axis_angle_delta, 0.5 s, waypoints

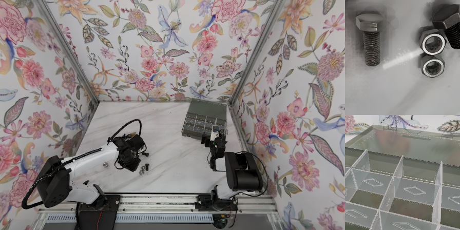R 370 -321 105, 95 -7 -30, -6 -100 4, 95. L 163 153 85, -1 0 -100, -42 -91 0, 40. Camera -135 -69 899, 64 0 -77, 0 -100 0

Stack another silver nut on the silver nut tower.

right position: 0.0 0.0 0.0
left position: -0.3 -3.7 -2.3; rotation: 0.05 -0.39 0.92 1.1; gripper: 4.1
